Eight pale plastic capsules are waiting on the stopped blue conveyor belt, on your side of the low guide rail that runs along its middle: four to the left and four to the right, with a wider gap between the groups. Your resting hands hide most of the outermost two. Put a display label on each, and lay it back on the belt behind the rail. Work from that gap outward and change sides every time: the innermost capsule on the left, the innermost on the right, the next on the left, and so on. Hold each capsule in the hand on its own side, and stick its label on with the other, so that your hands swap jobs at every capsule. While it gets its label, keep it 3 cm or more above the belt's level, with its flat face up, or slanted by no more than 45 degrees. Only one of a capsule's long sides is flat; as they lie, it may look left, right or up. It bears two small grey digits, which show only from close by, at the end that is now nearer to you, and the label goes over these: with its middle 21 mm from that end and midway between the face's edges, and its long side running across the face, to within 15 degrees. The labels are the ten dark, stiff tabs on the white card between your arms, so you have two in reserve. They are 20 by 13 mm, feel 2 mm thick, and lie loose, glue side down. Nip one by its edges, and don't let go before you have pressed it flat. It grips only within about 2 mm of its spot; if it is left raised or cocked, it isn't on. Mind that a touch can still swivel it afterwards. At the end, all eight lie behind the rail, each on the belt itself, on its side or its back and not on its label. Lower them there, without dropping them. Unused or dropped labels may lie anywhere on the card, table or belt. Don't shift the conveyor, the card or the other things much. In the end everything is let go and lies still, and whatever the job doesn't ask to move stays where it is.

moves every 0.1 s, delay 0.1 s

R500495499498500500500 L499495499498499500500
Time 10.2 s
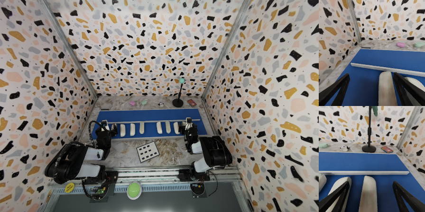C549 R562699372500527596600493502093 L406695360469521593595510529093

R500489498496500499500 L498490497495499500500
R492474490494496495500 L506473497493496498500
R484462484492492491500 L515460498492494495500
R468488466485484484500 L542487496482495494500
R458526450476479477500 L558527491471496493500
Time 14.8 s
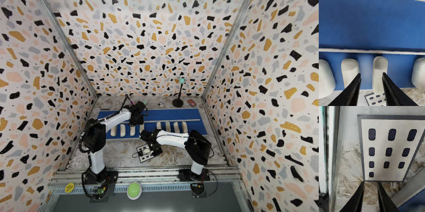C549 R501713316499600499459501591027 L466701368505597525599492511044

R502514502 L507511504502504497500
R503513502 L505508502501503498500
R505512501 L504506501501503499500
R505513501 L502506500
R506513500501501497500 L501505499
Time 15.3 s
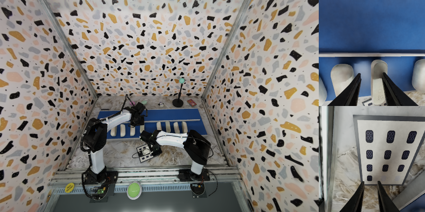C549 R500715317497600500459499591027 L468704370509596526599488509044

R506513500501501497500 L500505499
R506513500501501497500 L499505498
R506512500501501497500 L499505498
R506513500501501497500 L499505498
R506513500501501497500 L498505498
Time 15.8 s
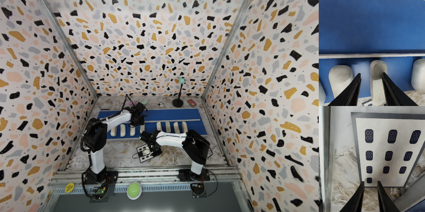C549 R500717317498600500459499591027 L468704370510596527599487508044

R506512500501501497500 L498505498
R506511500501501497500 L498505498
R506510500 L498505498
R506509500 L497505498
R507509500501501497500 L497505498
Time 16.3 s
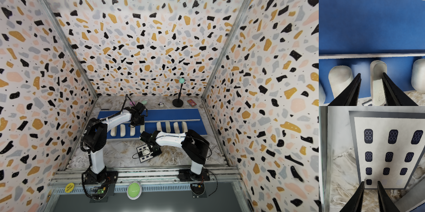C549 R500718317497600500459499591027 L468704370510596527599487507044

R507509500501501497500 L497505497
R506508499 L497505497
R503504500 L497505497
L497505497
L497505497
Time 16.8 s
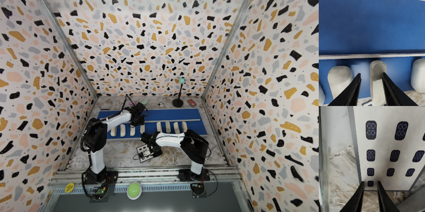C549 R501720316500600500459500591027 L469704370511596527599487507044

L496505497
L498505497
L501505497
L505506497
L508507499
L511508499
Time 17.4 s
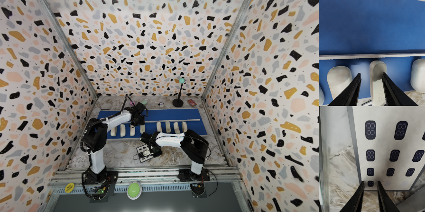C549 R501720316500600500460500591027 L470704370512595528599486506044

L512509499498499503500
L510509499498498503500
L508509499498498503500
L508505500499497502500
L511499503
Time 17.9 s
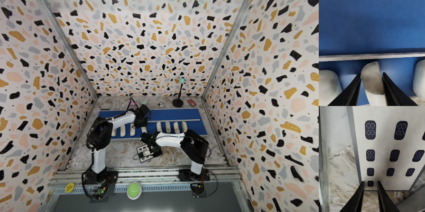C549 R501720316500600500460500591027 L474710369509597524599489506044

L511498505502498500500
L510499506503498499500
L508499505
L507499505
L507499505
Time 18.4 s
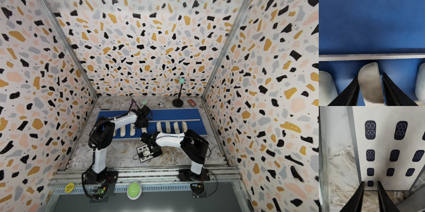C549 R501720316500600500460500591027 L475712369507597525599490507044

L507499505
L507499504501499498492
L507499504502500498492
L507499504501500498495
L507499503
